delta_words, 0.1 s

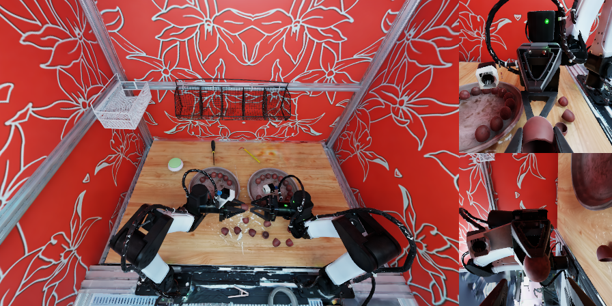R 102 706 335, -99 3 10, 3 100 -6, 51. L 54 706 334, 100 8 -1, -1 -4 -100, 29. Camera 861, 0 75 66, 100 -1 0

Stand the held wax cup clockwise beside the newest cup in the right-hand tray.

R up 6 near 3 tipaway 2 tipleft 1 open 1 L left 1 up 5 near 2 tipaway 2 tipright 1 close 6
